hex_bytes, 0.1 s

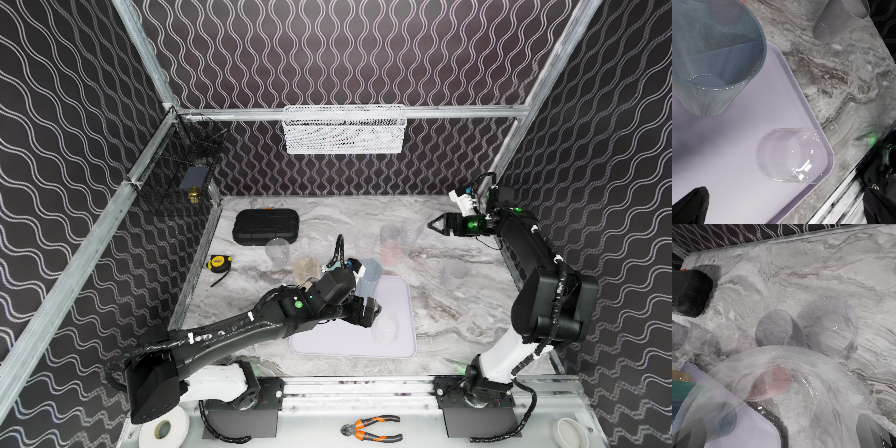R 319 681 549, -61 63 49, 79 50 35, 83. L 66 708 305, 64 69 34, 75 -45 -49, 93. Camera 881, -1 77 63, 100 1 0

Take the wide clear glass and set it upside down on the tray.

7F576384785A84A87F2808657E57D179D84E793000
